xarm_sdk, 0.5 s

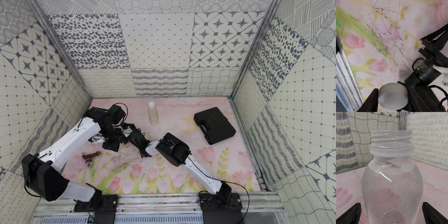R 398 249 69, 62 79 -5, 79 -62 0, 85. L 225 203 185, 0 0 -100, 100 -5 0, 40. Camera -129 -58 879, 63 0 -77, -1 -100 -1
right.set_servo_cartesian([398.4, 248.6, 69.1, -174.5, -87.1, 46.3])
right.set_gripper_position(842)
left.set_servo_cartesian([224.8, 203.2, 184.6, -179.9, 0.3, 86.9])
left.set_gripper_position(398)

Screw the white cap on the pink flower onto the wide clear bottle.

right.set_servo_cartesian([407.6, 260.2, 54.6, -180.7, -86.6, 52.5])
right.set_gripper_position(850)
left.set_servo_cartesian([224.7, 203.0, 184.6, -179.9, 0.3, 86.8])
left.set_gripper_position(342)
